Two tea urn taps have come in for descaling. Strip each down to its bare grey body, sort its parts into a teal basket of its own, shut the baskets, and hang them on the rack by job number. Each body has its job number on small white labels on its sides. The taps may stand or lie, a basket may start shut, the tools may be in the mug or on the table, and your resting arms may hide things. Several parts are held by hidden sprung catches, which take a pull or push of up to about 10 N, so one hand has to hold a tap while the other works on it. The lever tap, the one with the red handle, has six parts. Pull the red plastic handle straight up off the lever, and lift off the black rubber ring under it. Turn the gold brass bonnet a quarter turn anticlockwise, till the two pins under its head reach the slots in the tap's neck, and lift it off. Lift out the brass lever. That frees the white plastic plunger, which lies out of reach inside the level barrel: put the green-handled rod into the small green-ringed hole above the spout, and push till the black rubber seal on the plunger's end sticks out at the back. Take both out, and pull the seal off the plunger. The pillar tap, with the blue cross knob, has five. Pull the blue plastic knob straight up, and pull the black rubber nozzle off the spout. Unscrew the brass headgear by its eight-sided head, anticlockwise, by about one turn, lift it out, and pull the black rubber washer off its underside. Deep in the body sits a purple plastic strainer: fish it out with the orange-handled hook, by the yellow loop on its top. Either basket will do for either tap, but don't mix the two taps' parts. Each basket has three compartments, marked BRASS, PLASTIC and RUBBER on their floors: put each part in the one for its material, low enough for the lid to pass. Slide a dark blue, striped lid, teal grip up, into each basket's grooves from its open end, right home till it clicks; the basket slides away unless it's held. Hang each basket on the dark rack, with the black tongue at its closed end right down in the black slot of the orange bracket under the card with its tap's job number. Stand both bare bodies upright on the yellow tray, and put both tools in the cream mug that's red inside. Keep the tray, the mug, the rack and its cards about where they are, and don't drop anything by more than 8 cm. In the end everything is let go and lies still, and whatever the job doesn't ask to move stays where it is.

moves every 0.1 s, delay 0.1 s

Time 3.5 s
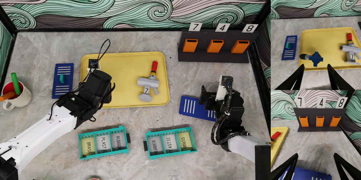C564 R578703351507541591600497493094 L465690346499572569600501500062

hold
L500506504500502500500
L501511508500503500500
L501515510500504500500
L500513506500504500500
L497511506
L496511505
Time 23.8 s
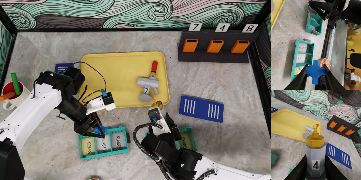C564 R522693318496543590592467519040 L473689301560571465524441423041

L496519489501501507490
L496516490501501507490
L496513492501501507490
L495510492501501506490
L495509492500500506490
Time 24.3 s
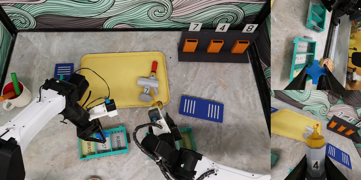C564 R522693318496543590592467519040 L473696298557574464525442422041

L495508492500500506490
L495508492500500506490
L495508492500500506490
L495506493500500505490
L495503494500500505490
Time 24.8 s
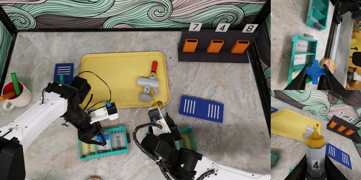C564 R522693318496543590592467519040 L473699297555575463526443422041

L496500495500500504490
L495500494500500505490
L495500494500500505490
L495499494500500504490
L496499495499500504490
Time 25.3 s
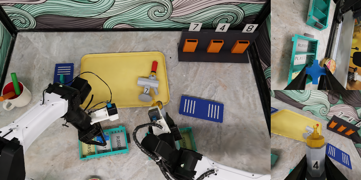C564 R522693318496543590592467519040 L473700297554576464527444422041

L496499496
L497500496
L498499497
L500499498
hold
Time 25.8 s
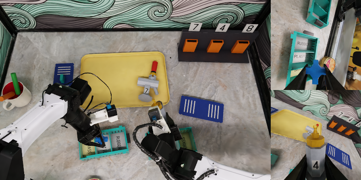C564 R522693318496543590592467519040 L472700296552577463529444422041

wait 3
L500508500501501498490
L500517500
L500523499
L501523502501501497490
L502521505502501497490
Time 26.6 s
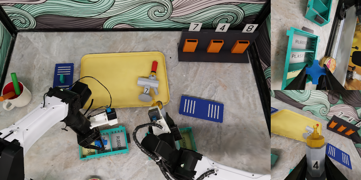C564 R522693318496543590592467519040 L471703293551577462529443423041

L503516506502501497490
L503515504501501497490
L502514504501501497490
L501515503500501497490
L501515502500501497490
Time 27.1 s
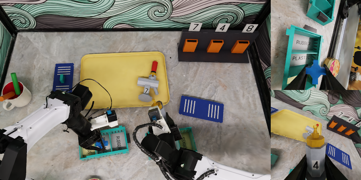C564 R522693318496543590592467519040 L471708294551577463528444422041

L502515502500501497490
L502514502500501497490
L503511503500501497490
L503508503500501497490
L502506502500501497490
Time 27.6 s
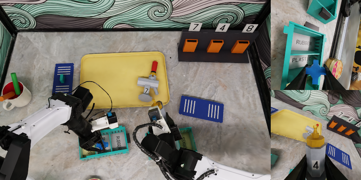C564 R522693318496543590592467519040 L471711294551577463527444422041

L502505502499500497490
L502505501499500497514
L502505501499500497508
L502504500499500498507
L501502501
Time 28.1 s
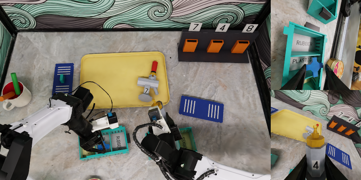C564 R522693318496543590592467519040 L471712294552577462526444421050

hold
hold
hold
hold
hold
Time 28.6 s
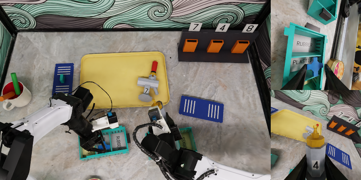C564 R522693318496543590592467519040 L472712294553576462525443422049

hold
hold
R500494497497497507490 L500500499500500500517
R499488495494495514490 L500500499500500500517
R498483492491493521490 L498501500500500501509
R499481491490493525490 L496504501501501503500
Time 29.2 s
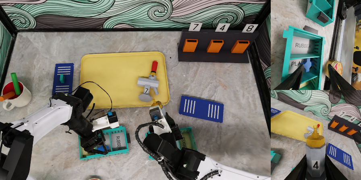C564 R522690318492544589594473522040 L473711294556574461524441422065

R497486489489492523490 L495489501501501503500
R495491488488491521490 L495474501501501503500
R494495489489492518490 L496464501501501503500
R494492488488491520490 L499468501
R493488488488490523490 L500477499
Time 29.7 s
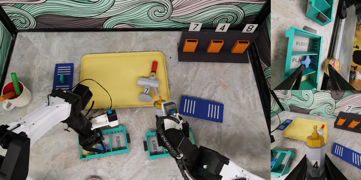C564 R523684316475549584596500529040 L472707295553576461525443422065

R493482487488490526490 L499488497
R490480486488489528490 L500491498
R488480484488488528490 L501491500
R487479484488487528490 L502491501
R487479484489487526490 L489484504503497494479
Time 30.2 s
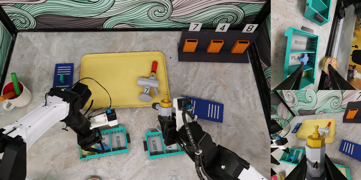C564 R523678314456549575590530532040 L471704293552576460526442423065

R487479485490488525490 L477478505504495490479
R486480485491488523490 L469476505503494487490
R487479485492488523490 L474470500501495485500
R488477485492488523490 L481465497500496483500
R488477486493489522490 L487461497501497483500
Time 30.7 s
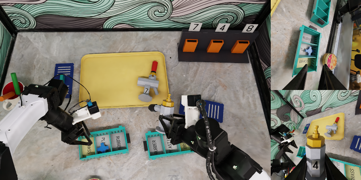C564 R523673311441545567578554532040 L460697297562572470528444422045

R488477485494489522490 L497454501502496482500
R487476485494488523490 L505450501501496482500
R488475486495488523490 L510450501501495482500
R489474486496488523490 L517450502500494481500
R488475485496488523490 L523451502500493481500
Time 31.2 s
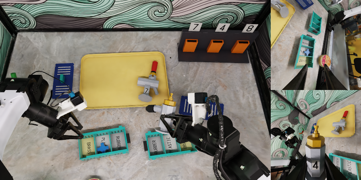C564 R522668309429538560563572528040 L457681300575562477522444420045

R489477484496488523490 L527453504499492482500
R489477484496487523490 L531455505499491482500
R490476484496487523490 L535456506498491481500
R491475484497487522490 L536458508499491481500
R491474483498487522490 L539460511500490481500
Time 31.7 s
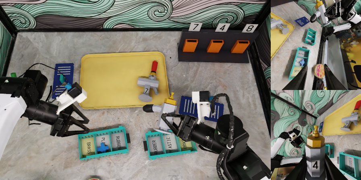C564 R522663308420527553544587523040 L466666300586549485519442421045

R492474482498487522490 L542462513501490481500
R492475482498488522490 L542465512500491480500
R493474482498488522490 L543468514499491480500
R494474483498488521490 L544468518500491480500
R495474484499488520490 L543468518501492481500
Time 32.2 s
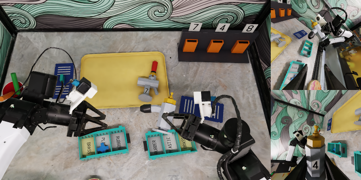C564 R520658306413512547522596517040 L480657301594534496518440422045

R496478485500490516490 L533469518503494485500
R496482485501490514490 L528472517505493486500
R497485486501491512490 L525475515506493488500
R498488487501492510490 L524481511506494489500
R498489488501492509490 L520480510506495490500
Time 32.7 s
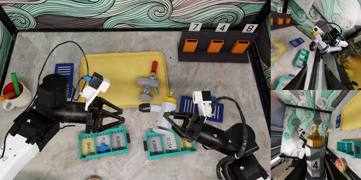C564 R520652304410498543505599513040 L492652303598522501515436424045

R498491488501493508490 L517481510507495491500
R499493489501493507490 L514484508506496492500
R499494489502494506490 L514487507506496492500
R499495490502494505490 L513489507505496493500
R499496490502494505490 L513490507505497493500
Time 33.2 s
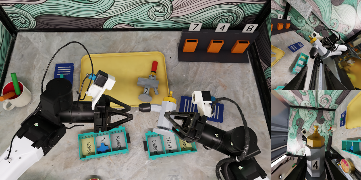C564 R519649303409492541497599511040 L497648304599516505514437423045

R499497490502494504490 L512490507505497493500
R499498490502495503490 L509491506505498494500
R500498491503496502490 L507492505505498495500
R500499491503496502490 L505491504505499495500
R499499491503496501490 L504492503504499496500
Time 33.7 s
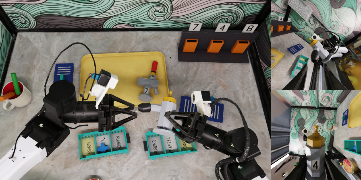C564 R519648303409490539493599510040 L500648306599513508515437424045

R499500491503496501490 L504493503504500496500
R500499492503496501490 L504493502504500496500
R500498494503497501490 L504494502504500496500
R500498496 L503494501504500497500
R500498499 L501493501504500497500
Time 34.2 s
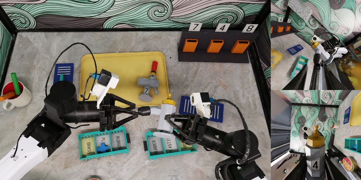C564 R519648301407488536492599512040 L500647306599512508514437423045

L501494501503500498500
R500502501 L500497501
R500502502
R500502502
R500502502
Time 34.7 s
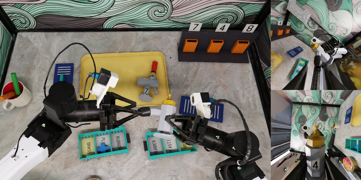C564 R519648300407487535491599513040 L501645306599509508512440421045

R500502502
R500502502
R500502501
R500502501
R500502501
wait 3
L506502495500499500500
L511503492
L513503491500499498500
L508499496501498498500
L507496501502497497500
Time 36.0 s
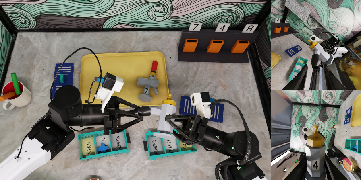C564 R519648300407487535491599513040 L504648304599510507512439422045

L508494503502497497500
L510495502502498498500
L510496502
L510495502
L510492502502499497500
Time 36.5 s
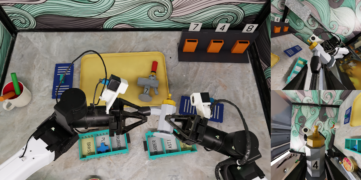C564 R519648301407488536492599512040 L507649304599511508513438422045

L507489503503499497500
L505487503503499497500
L503486502503499497500
L503485501503499496500
L502485501503499496500
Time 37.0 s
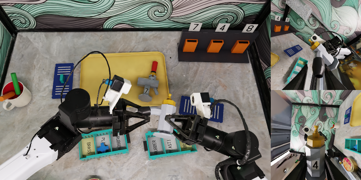C564 R519648301407488536492599512040 L508651304599511509514438423045

L502485501504499496500
L502487501503500497500
L501489500503500498500
L501492500
L500498500
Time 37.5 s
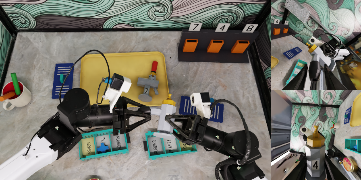C564 R519648301407488536492599512040 L509647304599508509512439421045

hold
hold
L500500500500500500460
L500500500500500500460
L500500499500500500476
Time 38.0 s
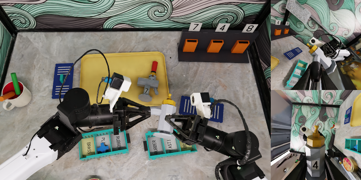C564 R519648300407487535491599513040 L509647305599508511513440421024

L500500498500501500476
L500500498500501500476
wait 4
R501500501 L500500500
R501500502500501500490 L500499500500500500490
R503499506500504500490 L499498501501499499490
R506499511499507501490 L497497502
R507498512499508501490 L497497503
R508498514499509501490 L497497503
R510498516499510502490 L497497503
R511498518499512502490 L497496502
R511498518499512502490 L494496502
R511498518499512502490 L491496501
R510498518499512502490 L489496500
R510498517499511502490 L487496499
R508498513499508501490 L488497495
R503499505500503500490 L491500494
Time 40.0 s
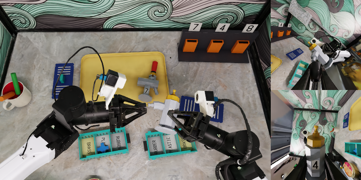C564 R522648305412487545491599513040 L506645306599507512513441421024

R497499497 L494506498
R495498493501496500490 L495509502498498502490
R495498493501496500490 L495511503498497502490
R497498494501496500490 L496511503498497502490
R497497494501496500490 L496511503498497502490
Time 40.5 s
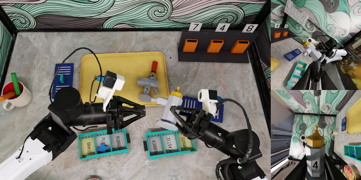C564 R523648307414487549492599512040 L505643304599505509510442420024

R497497494501497500490 L497509504498497502490
R498497496 L497505504
R499497497 L498503502
R499497498 L499502501
R500497499
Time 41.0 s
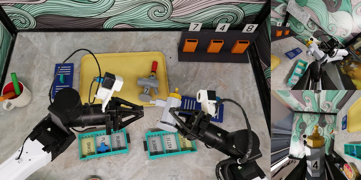C564 R522648306412487547492599512040 L504646304599507511513440421024

R500498500
hold
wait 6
L488506498502503507490
L476513496504505514490
L469520494506507520490
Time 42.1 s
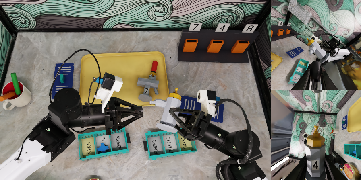C564 R522648306412487546492599512040 L503648305599511512516441421024

L471521489507510522490
L475531485507512524490
L477541484505512525490
L479547485504512526490
L480549488503511526490
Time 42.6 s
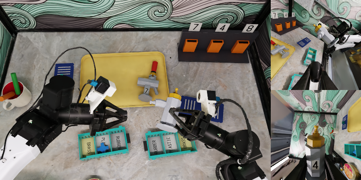C564 R522648306412487546492599512040 L492657304593537507525455414024

L482547490505510526490
L482546492506509525490
L485545493506509525490
L486544495506509525490
L490545495506509526490
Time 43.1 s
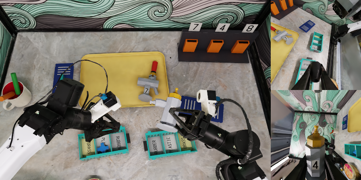C564 R522648306412487546492599512040 L485675302577564502528469409024

L491545496506508526490
L492545497506508526490
L493547498506507526490
L493535499503504519490
L494533499503503518490
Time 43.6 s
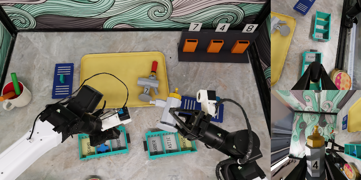C564 R522648306412487546492599512040 L484691300555584500524485404025

L496530500503503517490
L499531498503504517490
L498524498501502512490
L498520500501501510490
L499517500501501509490
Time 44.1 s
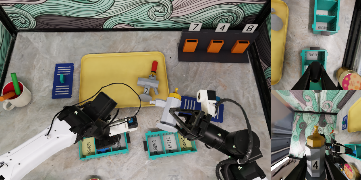C564 R522648306412487546492599512040 L484701301539592503521494402025

L501519498500501510490
L501517498500501509490
L500514499500500508490
L500512499500500507490
L501512499499500507490
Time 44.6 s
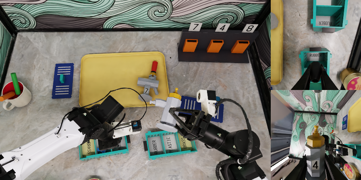C564 R522648306412487546492599512040 L484706301531595504518499402025

L501511499499500507490
L501508499499499505490
L501503500499499503490
hold
hold
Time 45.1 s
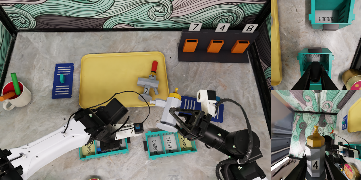C564 R522648306412487546492599512040 L484709301526596505517500401025

hold
L501500499
L501500498
L500500498
L499501497
L499501498
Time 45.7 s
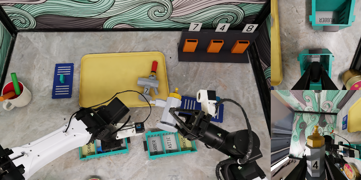C564 R522648306412487546492599512040 L485709301525597504517500401025

L499501498
hold
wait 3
L500508501
L500516501
L500516501
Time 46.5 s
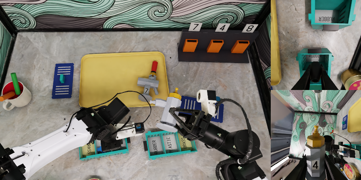C564 R522648306412487546492599512040 L485710301525597504518499402025

L498520500
L498519500
L498519501
L498515501
L499513501
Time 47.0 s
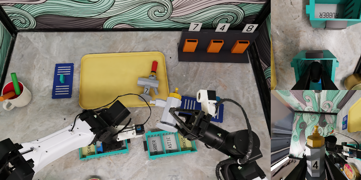C564 R522648306412487546492599512040 L485715301524597503518499402025

L498512501501500498490
L497514500
L497515500
L498514500
L498512500
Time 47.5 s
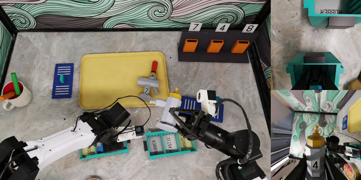C564 R522648306412487546492599512040 L485719301525597504518499402025

L498509499
L498507499
L497506499
L496506499
L496506498499500500514
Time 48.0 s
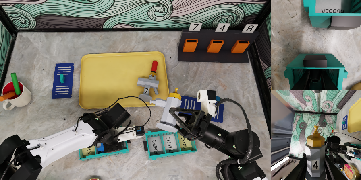C564 R522648306412487546492599512040 L485720301526597505518500402025

L496506497498500500508
L497505498499501500506
L498502499
hold
hold
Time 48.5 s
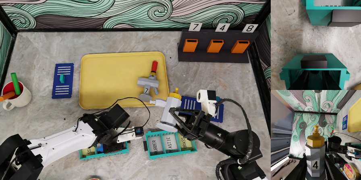C564 R522648306412487546492599512040 L485721301526597504517500402032

hold
hold
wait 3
R501508496506503496490 L499485499
R502515493512506492490 L498470499
R499524492517508487490 L499456500
